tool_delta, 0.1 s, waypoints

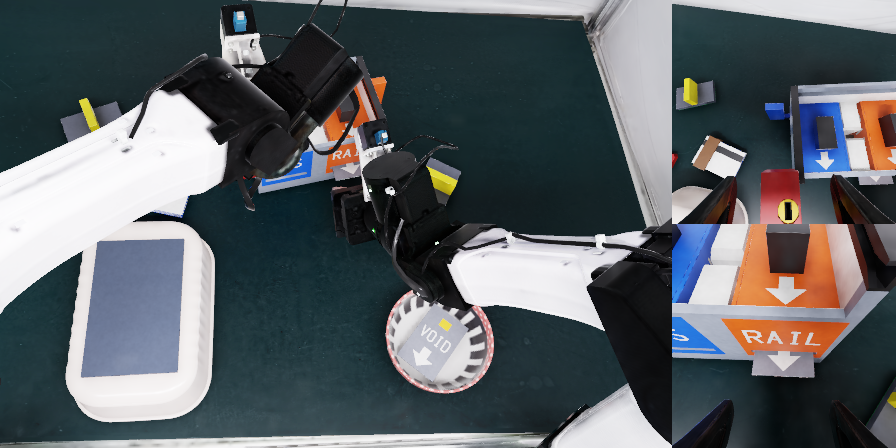R 95 660 375, -23 63 74, 95 0 30, 68. L -60 529 389, -20 71 67, 97 4 25, 66. Camera 714, 8 90 44, 100 -9 0

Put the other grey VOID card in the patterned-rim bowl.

R509498501498502502501 L506502499499502496499
